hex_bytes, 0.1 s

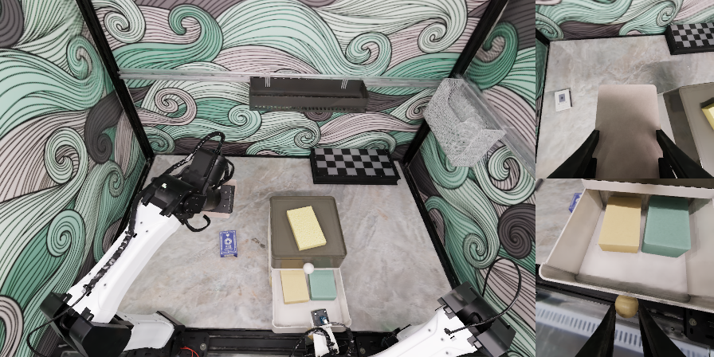R 131 765 147, -17 73 67, 97 1 23, 28. L -115 587 445, 12 78 61, 99 -5 -13, 58. Camera 877, 2 75 66, 100 -2 0

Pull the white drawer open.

7ED7F57EF7FF7F5802C0A8008008008008008006D9
